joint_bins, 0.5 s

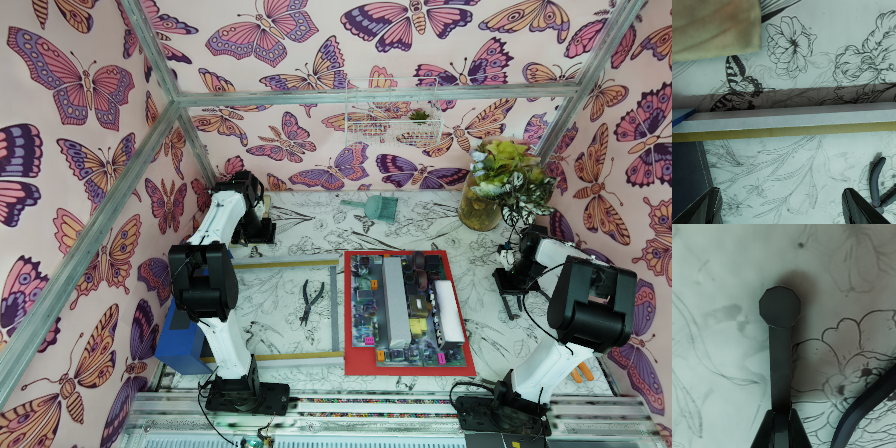R joints -15 104 65 -49 -2 -19, 313 -383 23, 5 3 -100, 5 -100 -3, 11. L joints 5 107 94 -69 0 2, 380 336 132, 13 1 -99, 5 -100 0, 74. Camera -154 45 885, 63 7 -77, 7 -100 -4

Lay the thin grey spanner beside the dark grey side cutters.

128 132 126 133 128 129 0 128 128 128 128 128 128 197
